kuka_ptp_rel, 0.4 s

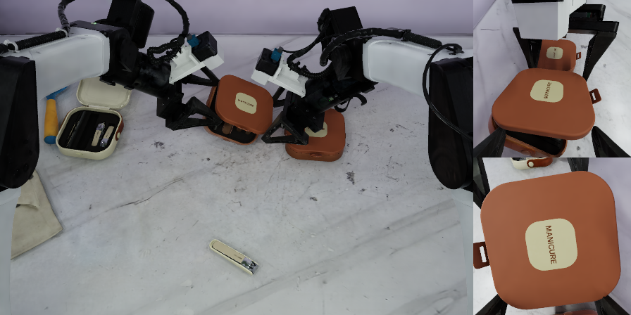R joints 16 130 100 -39 -41 -53, 452 -56 64, 7 71 -70, 98 -19 -10, 85. L joints -14 129 99 -34 51 59, 459 48 106, 7 -82 -56, -100 -7 -2, 84. Camera -119 -3 724, 59 1 -80, 1 -100 -1

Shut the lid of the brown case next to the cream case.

R: PTP_REL {A1 -5.73, A2 -2.78, A3 -2.59, A4 -5.25, A5 0.52, A6 -5.79}
R: GRIP(84.0)
L: PTP_REL {A1 -5.36, A2 3.69, A3 3.79, A4 6.07, A5 0.02, A6 -6.41}
L: GRIP(83.5)
